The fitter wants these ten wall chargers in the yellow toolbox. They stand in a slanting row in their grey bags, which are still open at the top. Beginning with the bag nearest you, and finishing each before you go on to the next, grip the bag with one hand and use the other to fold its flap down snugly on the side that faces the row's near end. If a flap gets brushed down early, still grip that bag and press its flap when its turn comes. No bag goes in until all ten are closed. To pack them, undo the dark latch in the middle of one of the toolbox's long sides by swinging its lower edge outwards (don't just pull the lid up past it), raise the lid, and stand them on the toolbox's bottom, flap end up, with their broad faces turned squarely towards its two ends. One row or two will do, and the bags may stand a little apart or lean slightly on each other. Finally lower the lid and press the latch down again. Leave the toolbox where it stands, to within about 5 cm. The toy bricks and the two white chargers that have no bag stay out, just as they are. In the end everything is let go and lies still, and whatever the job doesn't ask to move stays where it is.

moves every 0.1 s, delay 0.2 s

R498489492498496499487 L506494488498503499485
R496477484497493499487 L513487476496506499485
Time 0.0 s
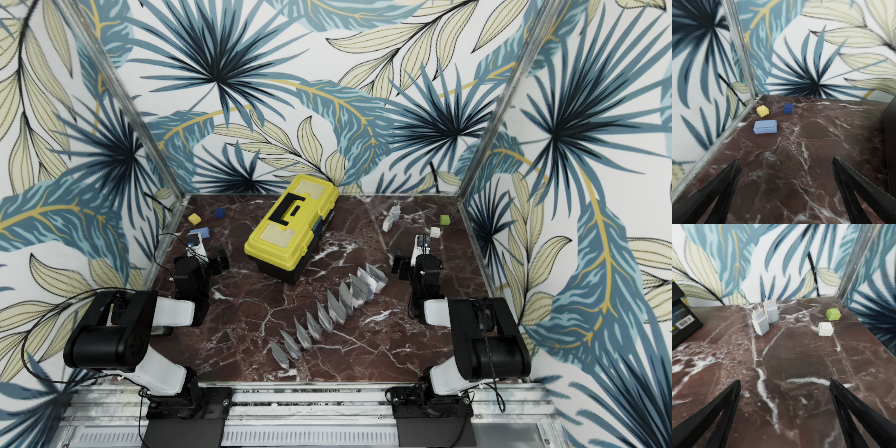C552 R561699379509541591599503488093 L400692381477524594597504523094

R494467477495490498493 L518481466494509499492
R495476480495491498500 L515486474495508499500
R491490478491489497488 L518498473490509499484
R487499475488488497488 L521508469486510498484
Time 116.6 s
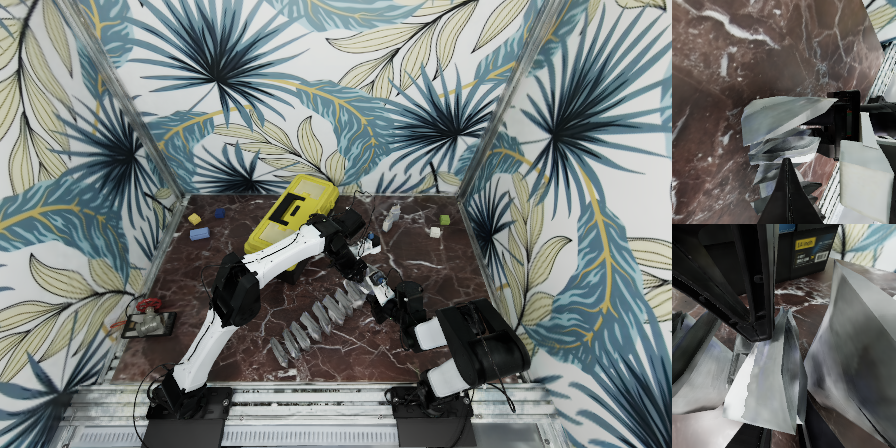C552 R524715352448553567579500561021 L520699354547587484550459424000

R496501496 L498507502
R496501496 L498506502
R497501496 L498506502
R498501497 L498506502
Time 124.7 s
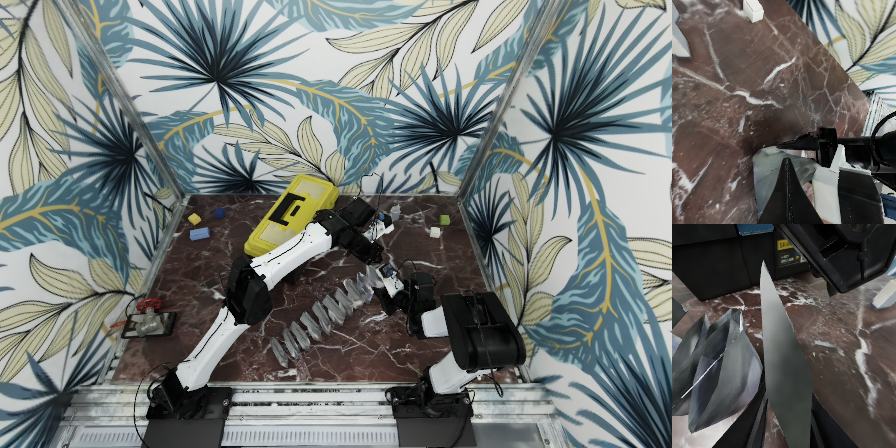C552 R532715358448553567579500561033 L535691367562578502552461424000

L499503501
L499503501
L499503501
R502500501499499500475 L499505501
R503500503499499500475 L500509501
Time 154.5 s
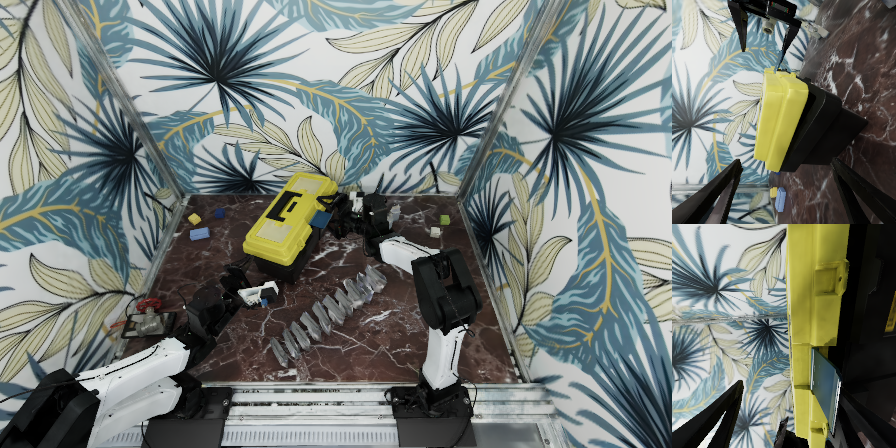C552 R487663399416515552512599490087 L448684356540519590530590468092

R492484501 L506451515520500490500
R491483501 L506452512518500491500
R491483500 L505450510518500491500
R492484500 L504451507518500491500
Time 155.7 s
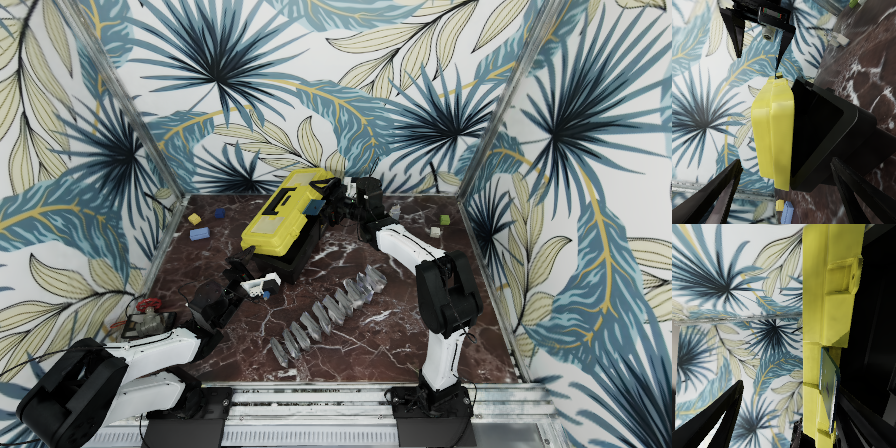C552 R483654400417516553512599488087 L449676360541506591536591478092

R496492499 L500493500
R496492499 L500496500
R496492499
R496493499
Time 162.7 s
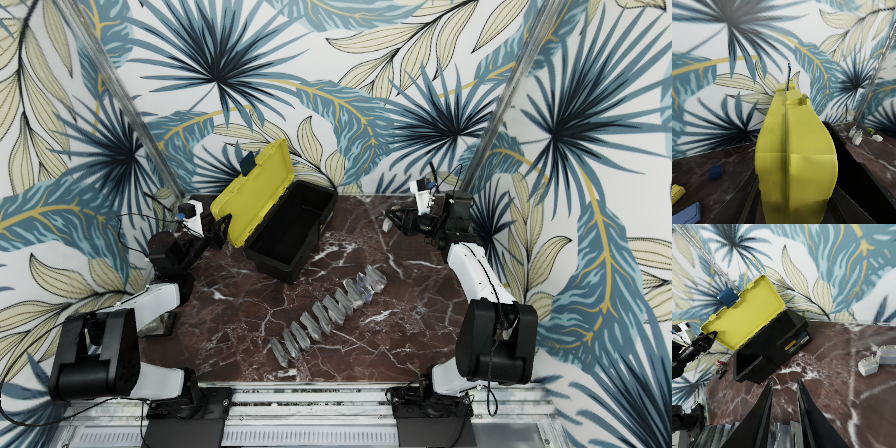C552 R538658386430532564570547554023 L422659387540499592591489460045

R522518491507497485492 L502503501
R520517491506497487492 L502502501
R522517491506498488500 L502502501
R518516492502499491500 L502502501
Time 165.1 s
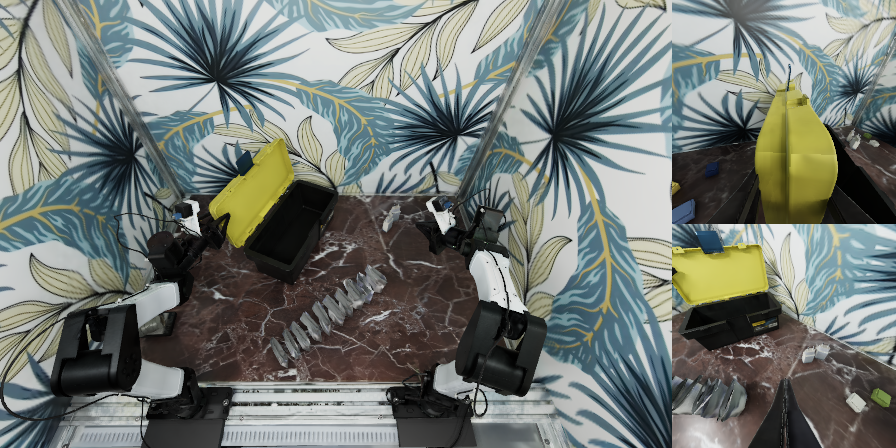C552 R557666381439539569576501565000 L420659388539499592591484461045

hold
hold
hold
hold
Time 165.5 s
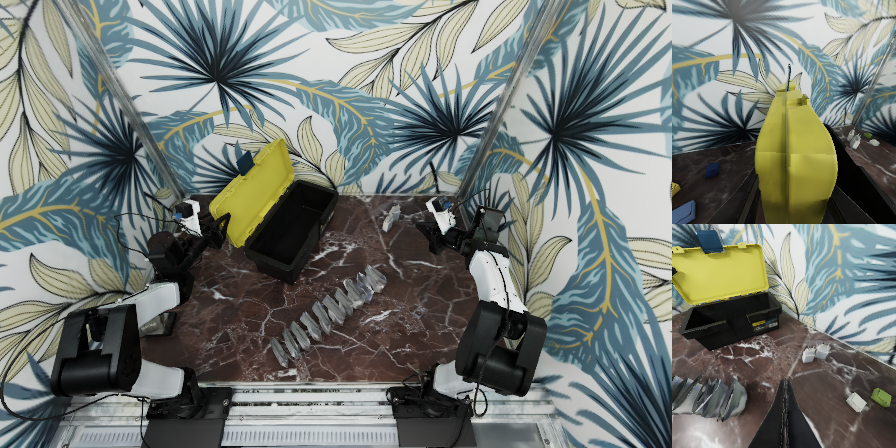C552 R557666381439539569576501565000 L421659388540499592591485461045

L500501500499501500539
L500502500499501500539
L498498500500499498522
L493490501503496498500
L493488501503496498500
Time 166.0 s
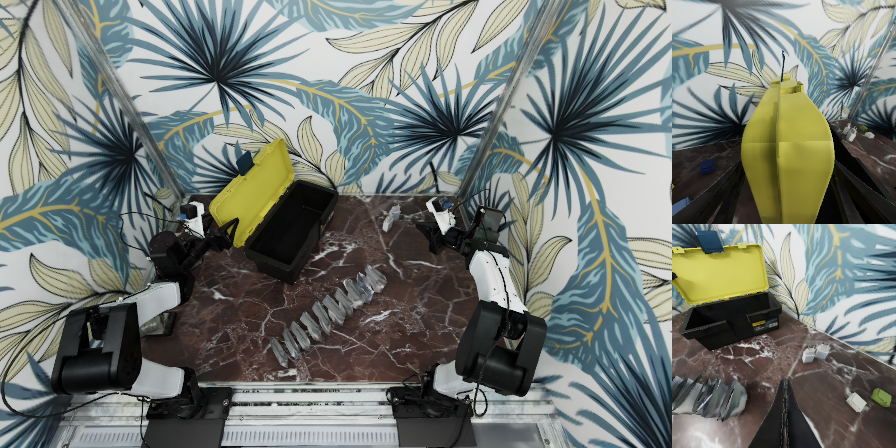C552 R557666381439539569576501565000 L423663387543503590589485457083

L493488501503496498500
L488489487503497498500
L483489473503497498500
L485491470503498499500
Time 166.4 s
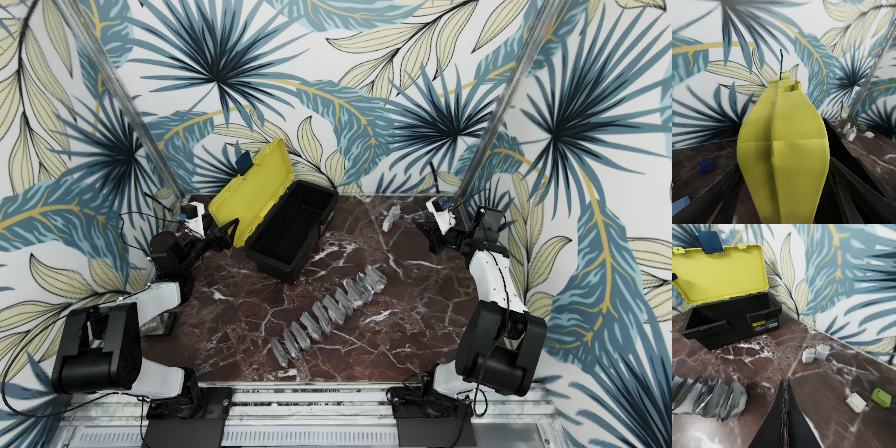C552 R557666381439539570576501565000 L422663387543503590589485458083

L486494466
L488499464
L490504468
L506506469495505498500
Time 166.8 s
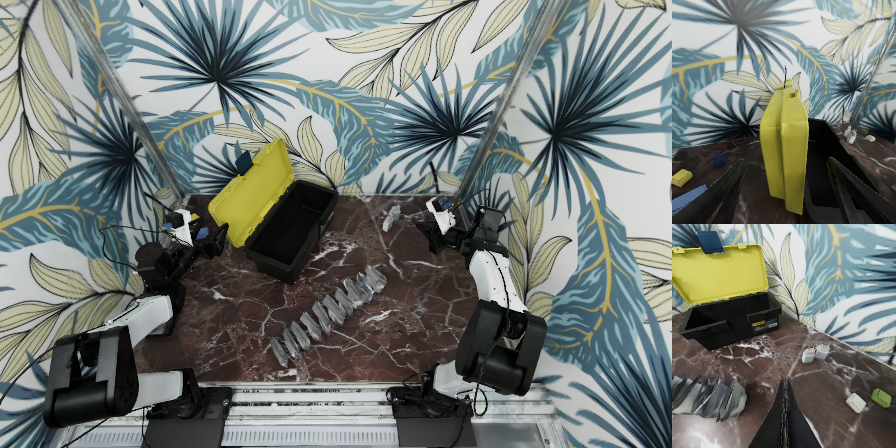C552 R557666381439539570576501565000 L417659378539499592591486461083

L521511470490508497500
L534516473486509496500
L541519479483509496500
L545526484480508496500
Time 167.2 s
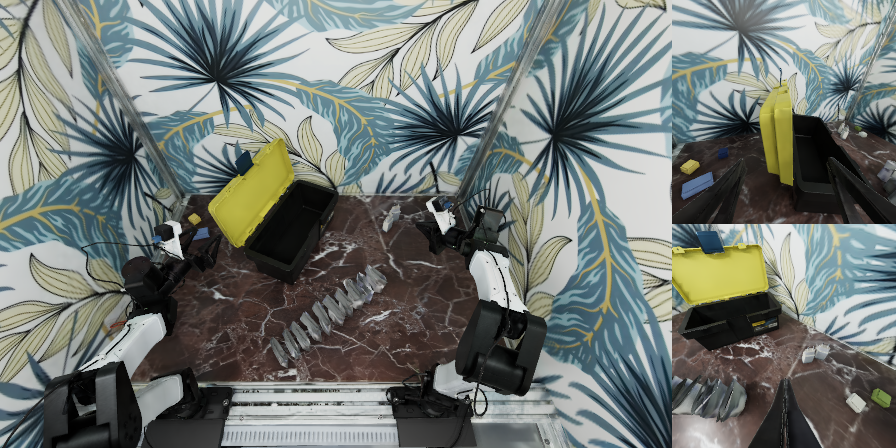C552 R557666381439539570576501565000 L417657368541499591590486459083

L528527491482504497500
L525522492483502497500
L527517492484501497500
L536512490485503497500
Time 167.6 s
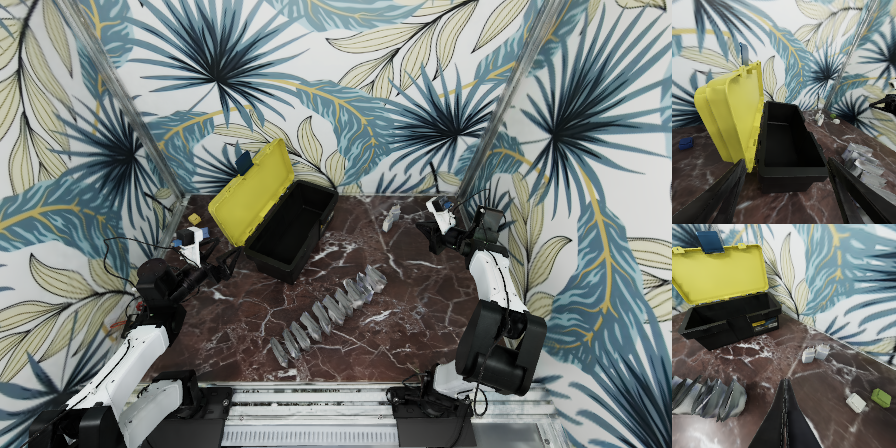C552 R557666381439539570576501565000 L431661362552510585584478451083

L526506493489502498500
L520508490489500500500
L522511485488501501500
L530511478488503502500
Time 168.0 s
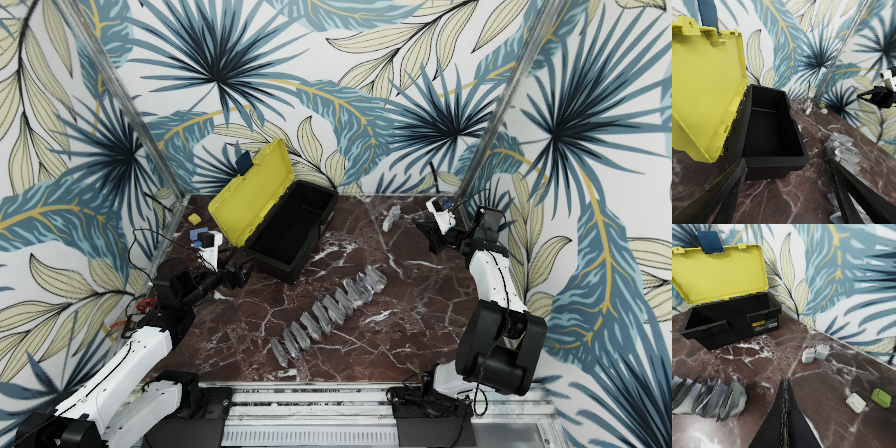C552 R557666381439539570576501565000 L442666358558520579580470449083

L519507485491502502500
L514509483491500503500
L513512479490501505500
L520513470489503506500
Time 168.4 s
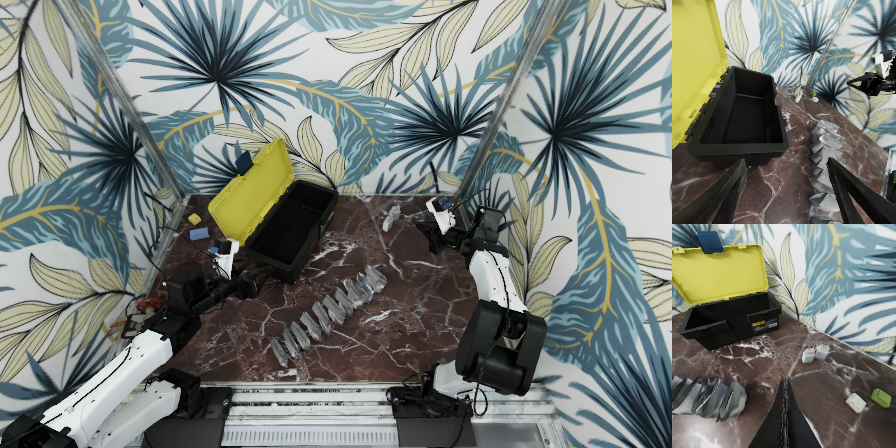C552 R557666381439539570576501565000 L451669351562529573578466447083

L514510477492502505500
L511512477491501506500
L511514475491501508500
L516514468490503509500
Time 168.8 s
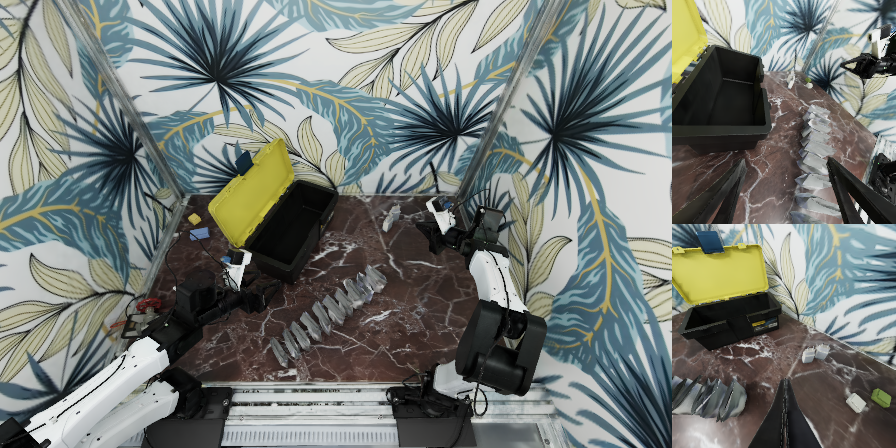C552 R557666381439539570576501565000 L458672342565538566576466445083

L509509477493501507500
L501510476495501508500
L497512472496502511500
L498513462496504513500
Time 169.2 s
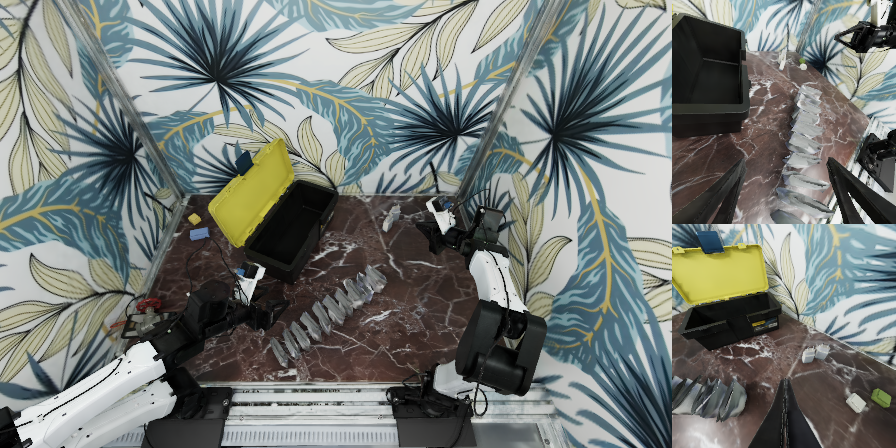C552 R557666381439539570576501565000 L464677332566548558574467442083

L496511472496503511500
L492513474497501512500
L490513472498502513500
L492515464498504515500
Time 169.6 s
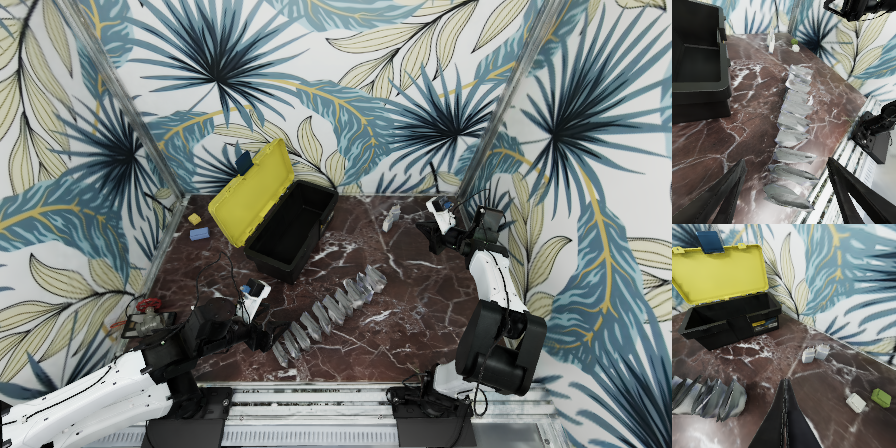C552 R557666381439539570576501565000 L465680321566555551572472436083

L486516465500505516500
L479515471503504516500
L478512481504501514500
L477513487505501513500
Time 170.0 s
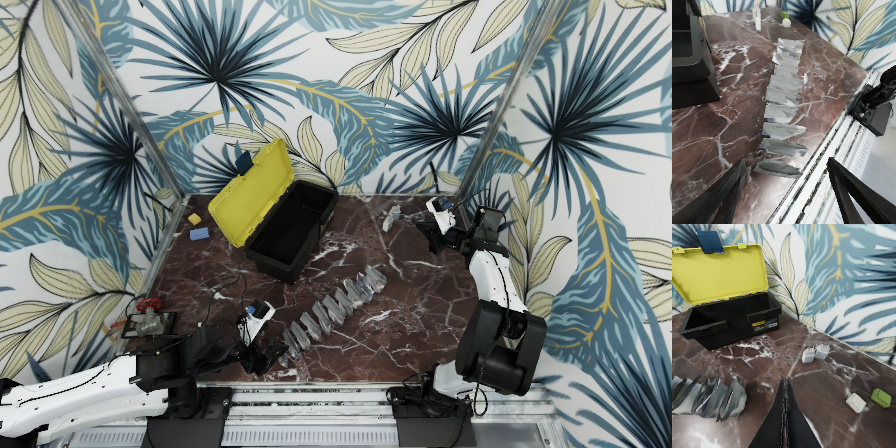C552 R557666381439539570576501565000 L465684308564563543567480429083

L478514491505500512500
L480512492505500510500
L482513493504500510500
L484513498503498509500
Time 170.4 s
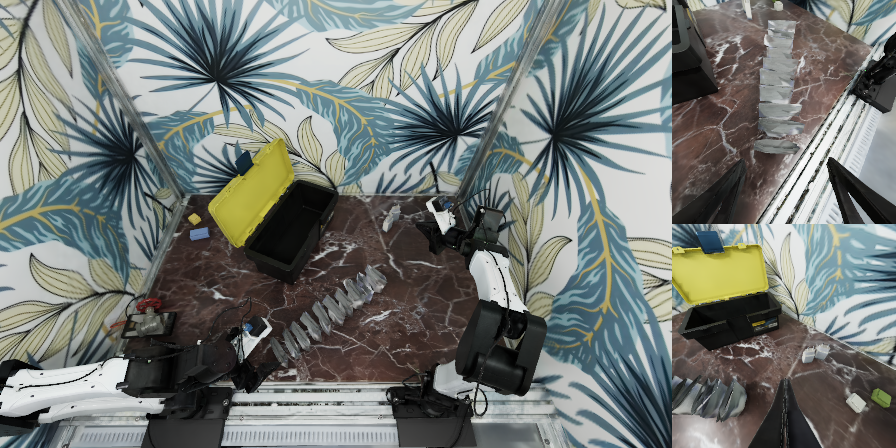C552 R557666381439539570576501565000 L461687301562567542564489424083

L487514502503497508500
L490514504503497506500
L492516504503498506500
L494515504502499505500
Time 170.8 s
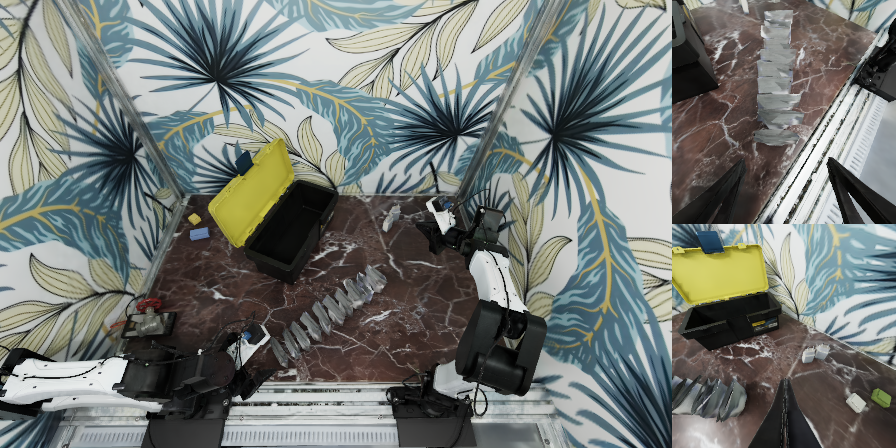C552 R557666381439539570576501565000 L459689299559569542562494422083

L496514504502499504500
L498510504502499503500
L499507503502500502500
L499504503502500502500
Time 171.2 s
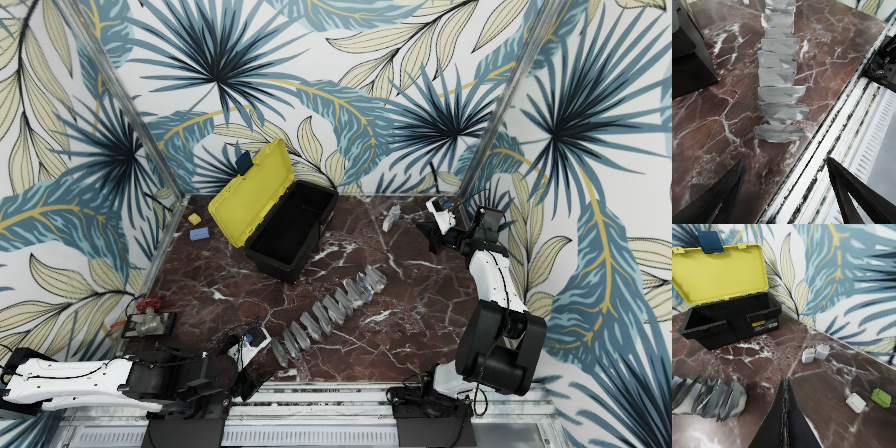C552 R557666381439539570576501565000 L458692299557571542563496422083

L498504503502500503500
L497504503502500503500
L497504503502500503500
L497504503502499503500
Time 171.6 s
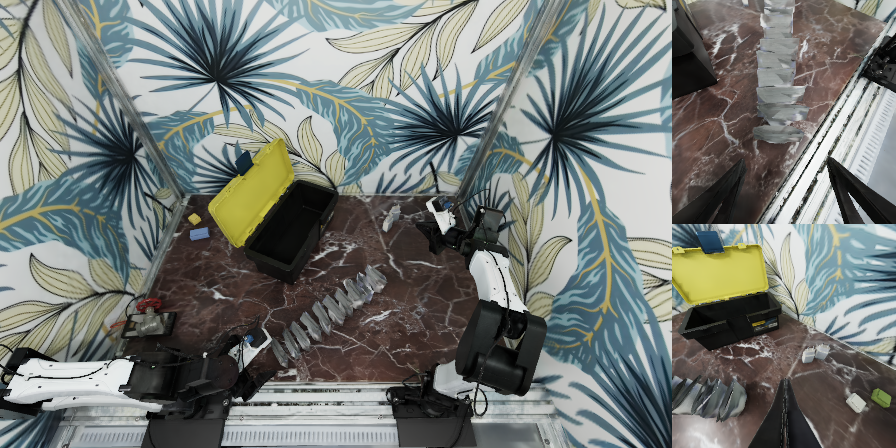C552 R557666381439539570576501565000 L458693299557570542562496422083

L498503502
L498502502
hold
hold
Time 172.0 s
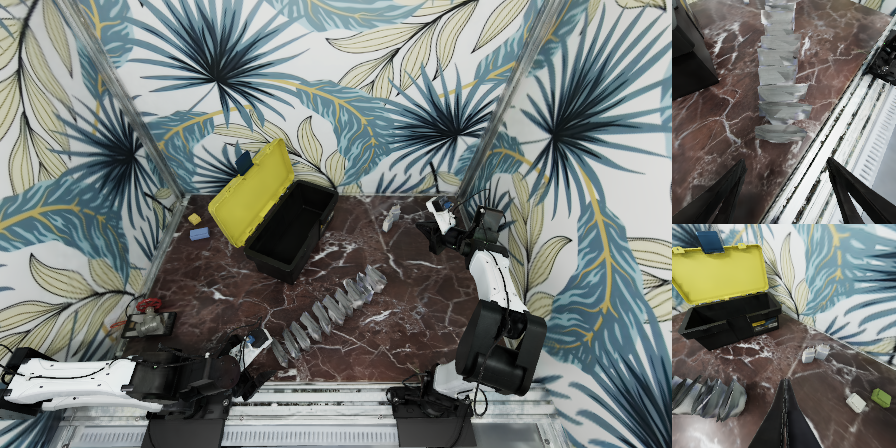C552 R557666381439539570576501565000 L458694299555571543563499422083

hold
hold
hold
hold
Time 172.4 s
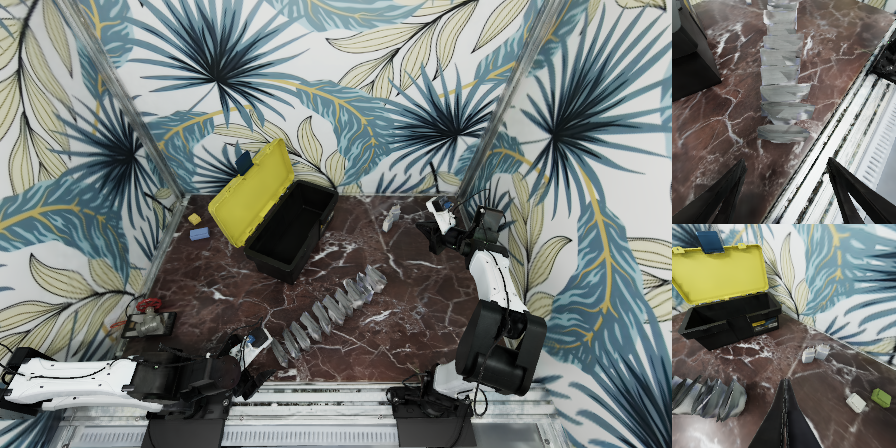C552 R557666381439539570576501565000 L457694300555571545563500423083

L505509505499502499500
L508517510499504499500
L512519510499506499500
L517514505500508498500
L521508501500509496500
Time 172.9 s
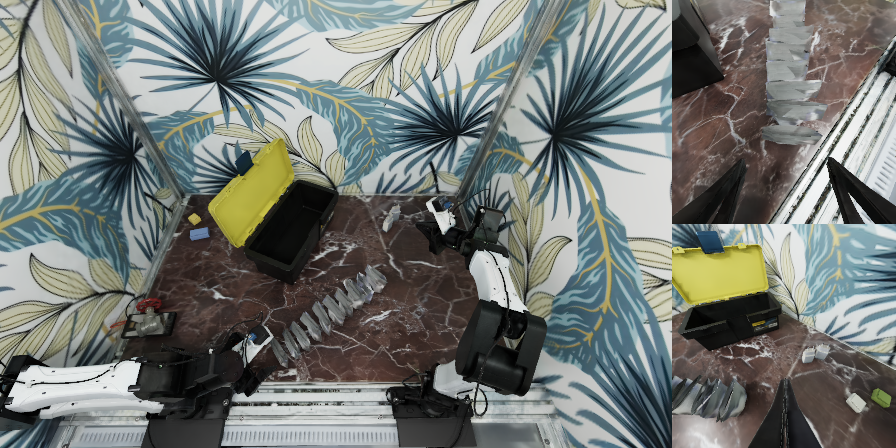C552 R557666381439539570576501565000 L456698303552572546565501424083

L520507500500507496500
L517504501499505496500
L516502501499505496500
L514502501499504496500
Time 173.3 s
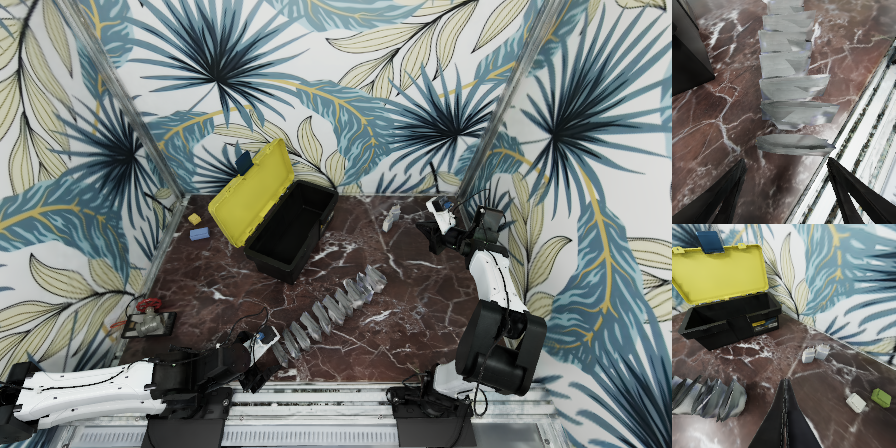C552 R557666381439539570576501565000 L460704304553572544562502421083

L512503500500504496500
L512504500499504497500
L510503500499503497500
L510501500499503497500
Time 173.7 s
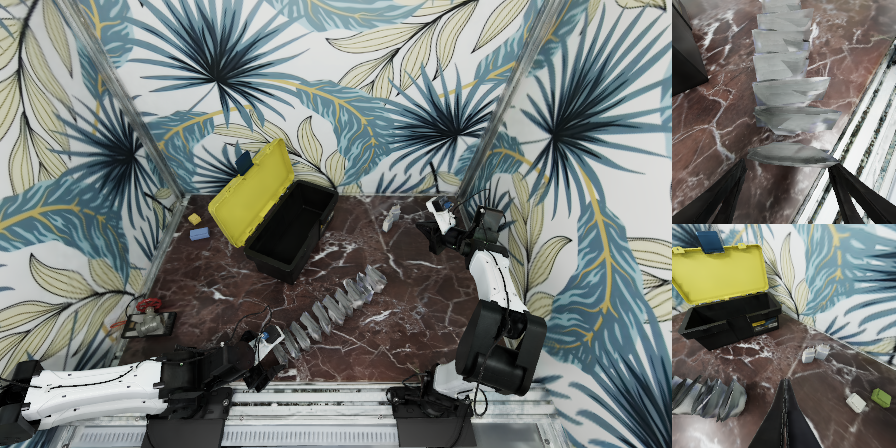C552 R557666381439539570576501565000 L461705305554572544561501421083

L508499498499503497500
L507498498499503497500
L506498498499503498500
L505498498499503498500
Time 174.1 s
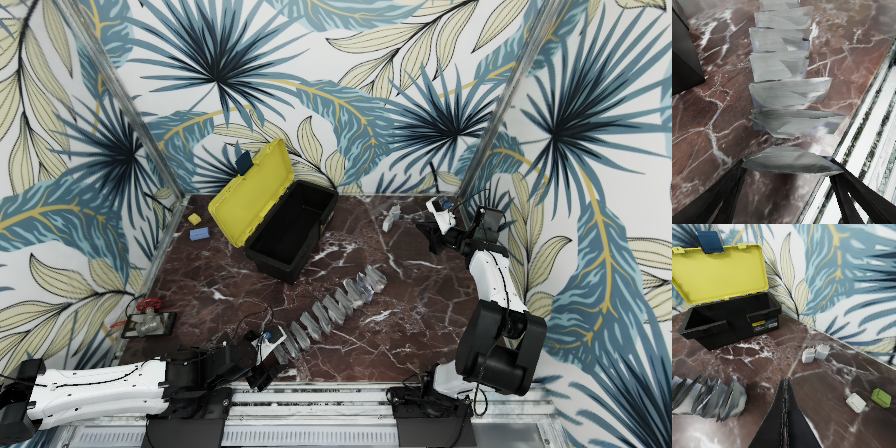C552 R557666381439539570576501565000 L463706306555571543561501421083

L505499498499502498500
L504499498
L503499498
L502500498
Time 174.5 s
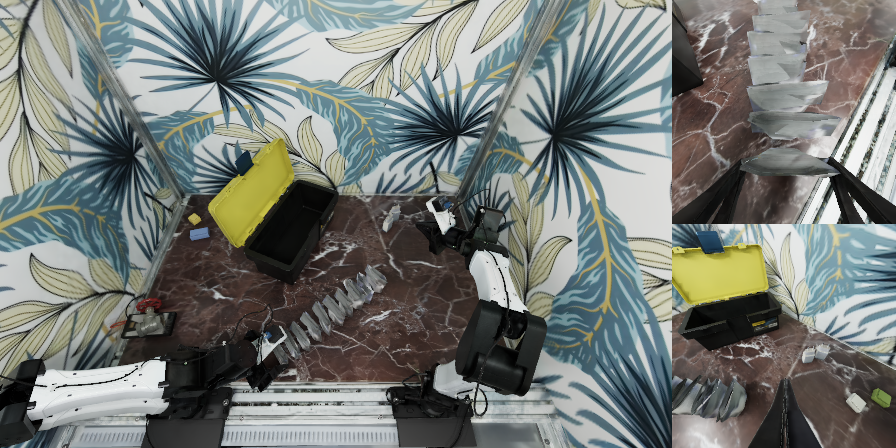C552 R557666381439539570576501565000 L463706306556571543560500420083

hold
hold
hold
hold
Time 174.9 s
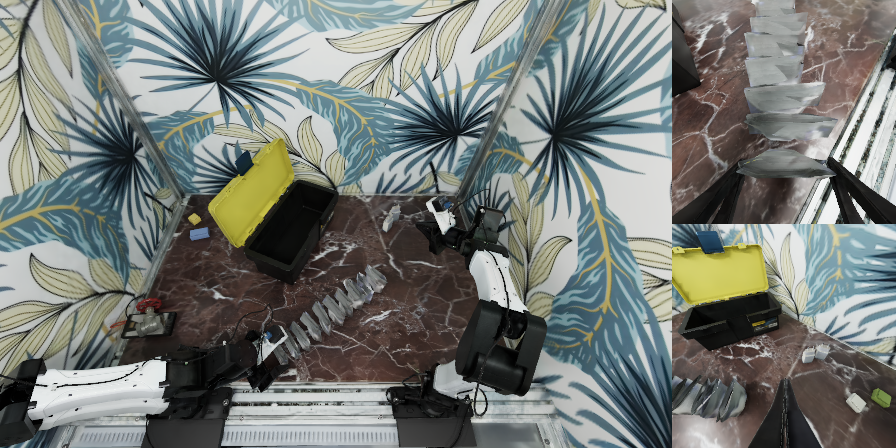C552 R557666381439539570576501565000 L464706305557571542560499420083

L500500501500500500460
L500500501500500500460
L500500500500500500475
L500500499500501500482
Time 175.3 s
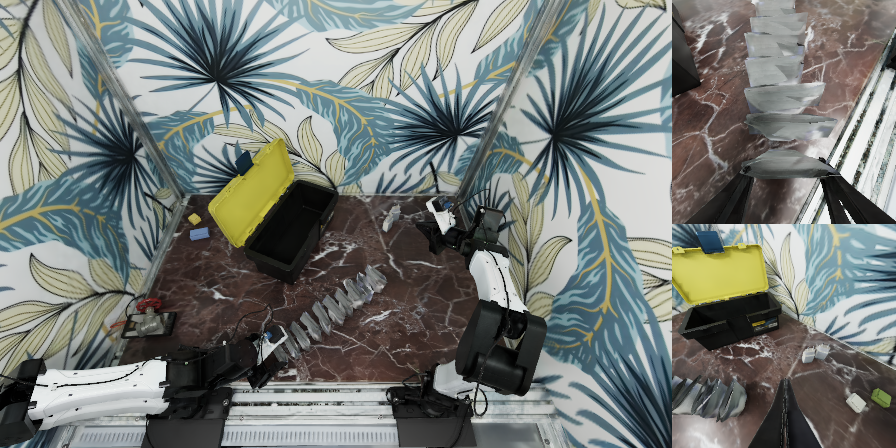C552 R557666381439539570576501565000 L464706305557571542560499420058

L500500500500500500482
L499500500500500500482
L496489497
L492478494
L484458501502500498490
L480438511505499495490
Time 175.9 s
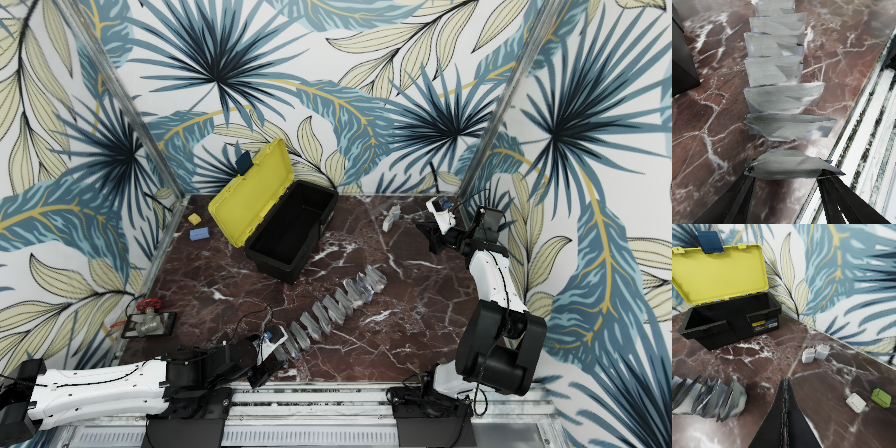C552 R557666381439539570576501565000 L463705305557571542559499420058

L478431520506499494490
L477434522506500496490
L485445525504502500490
L494447529503503501490
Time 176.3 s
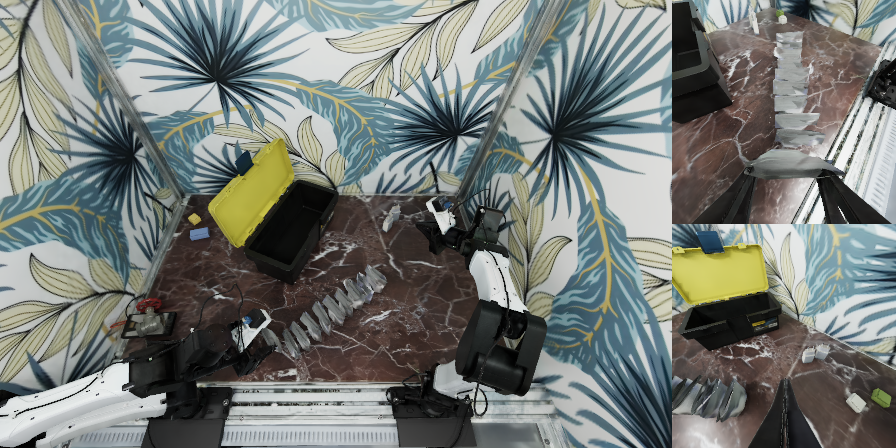C552 R557666381439539570576501565000 L457682312562561550565498424058

L505452538501503501490
L512457545501502501490
L513470544501502500490
L514475542503501498490
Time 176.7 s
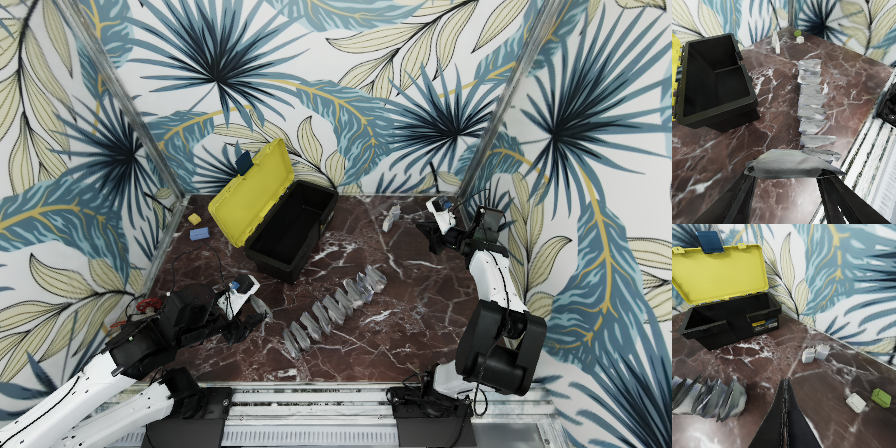C552 R557666381439539570576501565000 L455669324558561554568500427058

L512478542505499496490
L511478531506500496490
L510477534507499495490
L511478539507498495490
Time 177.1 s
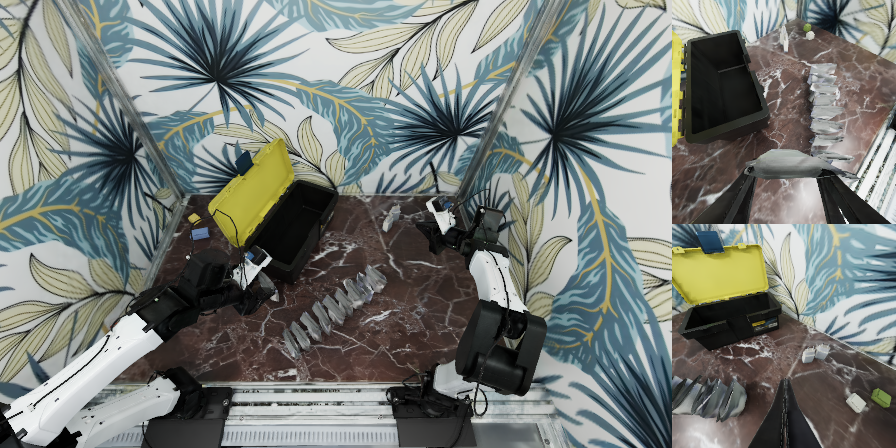C552 R557666381439539570576501565000 L458668338554566552570499429058

L511480548506496496490
L510482539506497496490
L509480540507497496490
L509479542507496496490
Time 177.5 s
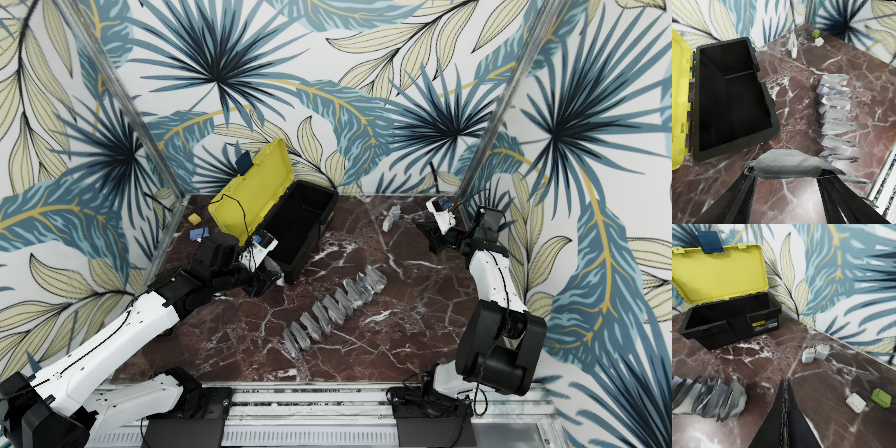C552 R557666381439539570576501565000 L461668349552566555573499431058

L510480550507495496490
L508482541507496496490
L506483541506495496490
L506481544506494497490
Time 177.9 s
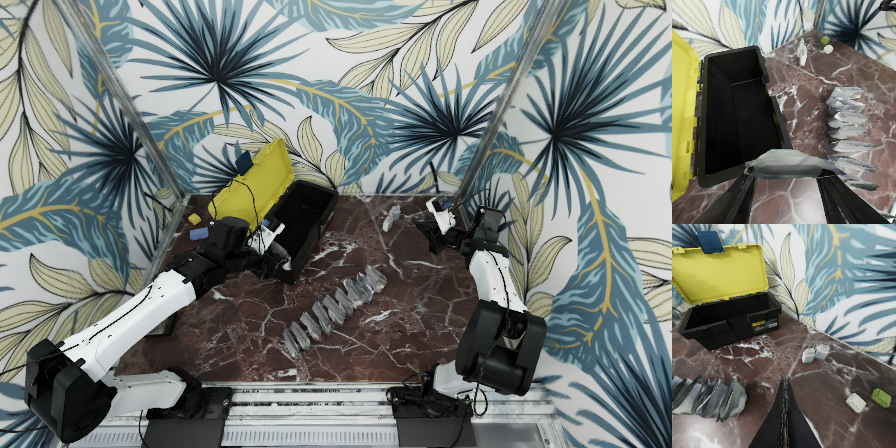C552 R557666381439539570576501565000 L464668360551565557575499434058

L508481552506493497490
L506483542506494497490
L504485541505493497490
L503484544505492497490
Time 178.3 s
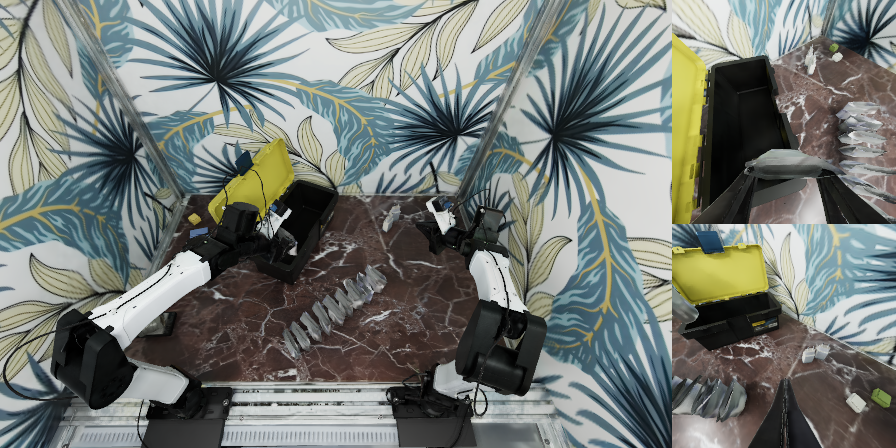C552 R557666381439539570576501565000 L467668372549564560577500437058

L505483552505491497490
L503486543505492497490
L502488541504492497490
L502487543504492497490
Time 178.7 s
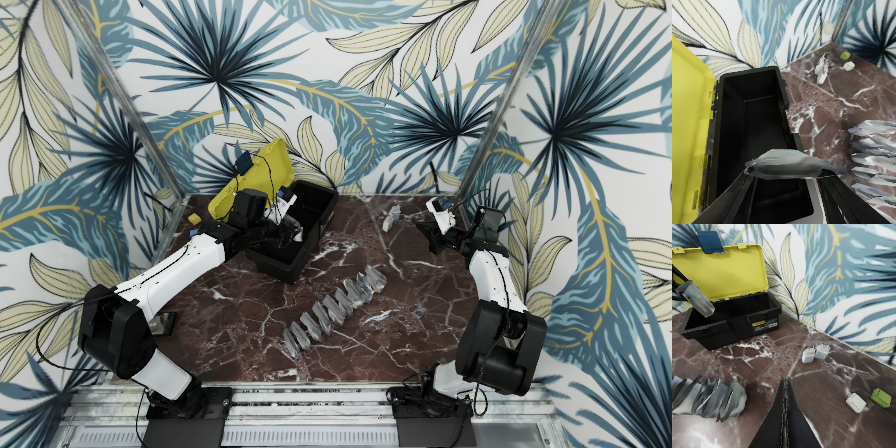C552 R557666381439539570576501565000 L470667384546563563580500441058

L504486551504492497490
L502489542503493498490
L501492540502492499490
L501493540502492499490
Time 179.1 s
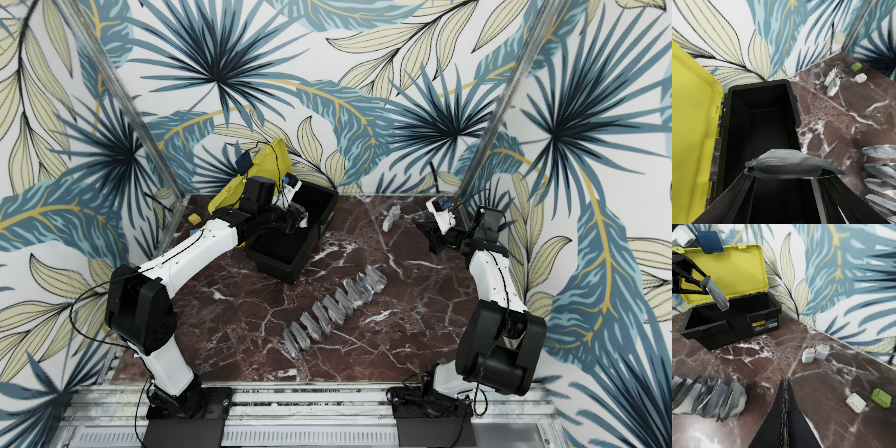C552 R557666381439539570576501565000 L473667397544561566583500445058

L502492547502491499490
L499496537501492499490
L497503536499492500490
L498508536497492500490
